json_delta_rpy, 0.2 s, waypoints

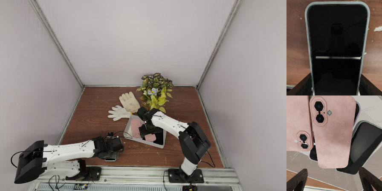R 233 -98 81, 5 0 -100, 30 -95 1, 88. L 113 155 42, 20 6 -98, 1 -100 -6, 74. Camera -111 -77 880, 65 3 -76, 2 -100 -2

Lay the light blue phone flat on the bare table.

{"right": {"position": {"x": 0.7, "y": 1.1, "z": -2.0}, "rotation": {"roll": 0.4, "pitch": -0.2, "yaw": -0.1}}, "left": {"position": {"x": -0.2, "y": -1.5, "z": -0.3}, "rotation": {"roll": -0.2, "pitch": 0.0, "yaw": -0.2}, "grip": 0.35}}
